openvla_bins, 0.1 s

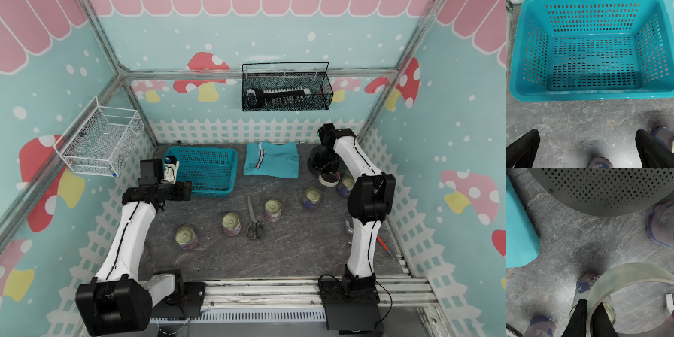R 298 20 934, 2 53 85, 90 37 -25, 4. L -280 73 794, 4 0 100, 100 7 -4, 93. Camera 881, 1 -62 -79

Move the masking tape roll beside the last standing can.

132 134 136 127 129 127 0 128 128 128 128 128 128 255
